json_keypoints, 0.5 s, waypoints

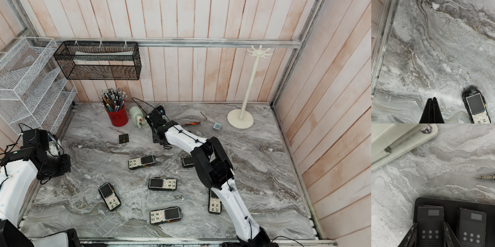R 496 23 35, 57 6 -82, 12 -99 0, 34. L 262 384 140, 35 11 -93, 29 -96 0, 0. Camera -120 -73 870, 64 -1 -77, -1 -100 0
{"right": {"points": [427.8, 15.7, 133.8, 493.0, 50.4, 35.3, 499.5, -3.5, 35.6]}, "left": {"points": [219.6, 371.2, 251.9, 264.9, 374.3, 140.4, 259.0, 393.4, 140.3]}}

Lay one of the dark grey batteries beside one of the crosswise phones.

{"right": {"points": [402.0, 19.4, 184.3, 467.2, 51.7, 85.7, 473.2, 3.0, 86.0]}, "left": {"points": [219.8, 371.8, 252.1, 264.9, 375.2, 140.6, 259.0, 394.3, 140.5]}}
